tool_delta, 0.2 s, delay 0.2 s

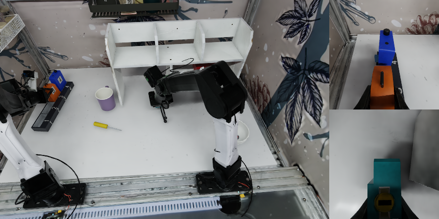R -31 658 615, -12 87 48, 97 0 25, 34. L -580 626 664, 10 42 90, 99 -9 -6, 28. Camera 712, 0 76 65, 100 1 0

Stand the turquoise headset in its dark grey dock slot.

R500500500500500500466 L497503502504499504472
